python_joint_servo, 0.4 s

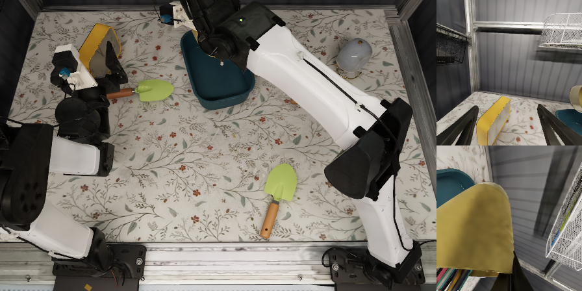R joints 45 132 135 -42 43 -62, 497 38 259, 88 -7 -48, 48 -2 88, 4. L joints -1 100 24 87 -12 -2, 419 332 202, 97 19 18, 17 -98 8, 93. Camera 0 37 726, 37 1 -93, 2 -100 -1
right.servo_j([0.793, 2.311, 2.352, -0.731, 0.755, -1.082])
right.gripper.move(0.004)
left.servo_j([-0.015, 1.740, 0.414, 1.520, -0.207, -0.043])
left.gripper.move(0.093)

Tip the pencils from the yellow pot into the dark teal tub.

right.servo_j([0.788, 2.362, 2.379, -0.516, 0.817, -1.263])
right.gripper.move(0.000)
